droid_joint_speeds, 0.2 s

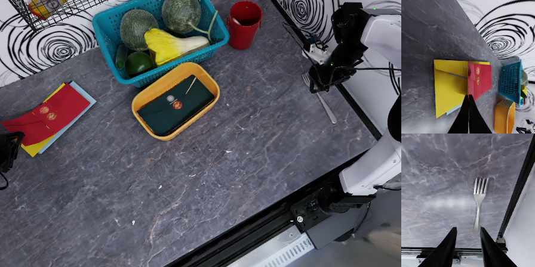R joints -29 107 75 -62 0 -25, 280 -464 67, -6 3 -100, -8 -100 -3, 40. L joints 14 129 91 -15 34 -30, 552 348 69, 63 -43 -65, 26 -67 69, 3. Camera 138 11 743, 26 -14 -96, -48 -88 0

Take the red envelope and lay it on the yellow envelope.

[-0.02, -0.01, -0.02, 0.03, 0.01, -0.03, 0.56, 0.00, 0.01, -0.01, 0.00, -0.04, 0.01, 1.00]
